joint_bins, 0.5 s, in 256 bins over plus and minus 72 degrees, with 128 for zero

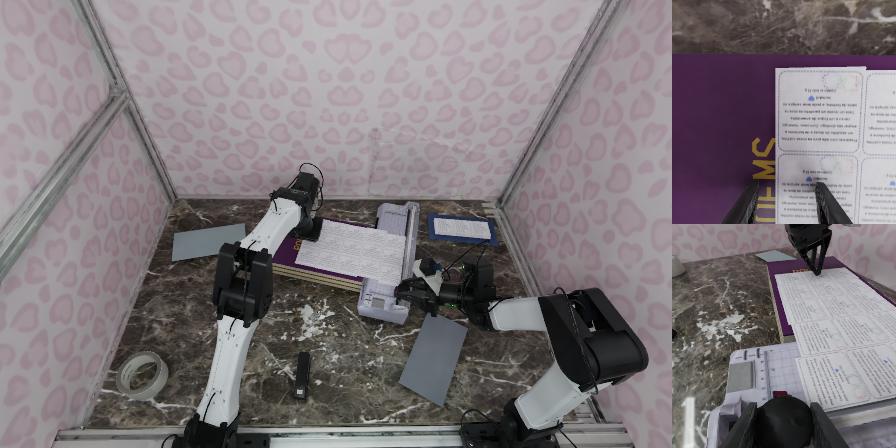R joints 8 96 32 30 -52 -27, 335 -122 101, 39 85 -35, 91 -42 -2, 38. L joints -19 139 126 -56 -1 -2, 532 132 77, 33 -9 -94, -28 -96 0, 42. Camera -112 101 889, 65 -5 -76, -5 -100 3

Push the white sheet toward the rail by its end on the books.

128 130 127 131 128 128 87 128 128 128 128 128 128 114
